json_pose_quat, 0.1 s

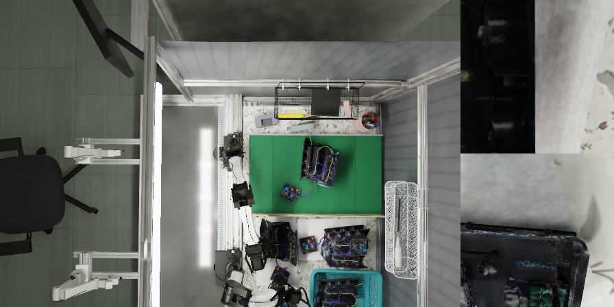R 233 -364 41, 9 -3 -100, -35 -94 0, 51. L 137 -153 100, 24 -7 -97, -97 -11 -23, 34. Camera 19 247 1993, -2 3 -100, 100 0 -2
{"right": {"position": [0.233, -0.364, 0.041], "rotation": [0.006, 0.983, -0.176, 0.048], "gripper": 0.051}, "left": {"position": [0.137, -0.153, 0.100], "rotation": [0.053, -0.738, 0.663, -0.112], "gripper": 0.034}}

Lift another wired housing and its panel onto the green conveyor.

{"right": {"position": [0.238, -0.365, 0.034], "rotation": [0.008, 0.983, -0.173, 0.056], "gripper": 0.052}, "left": {"position": [0.142, -0.154, 0.097], "rotation": [0.040, -0.739, 0.662, -0.118]}}
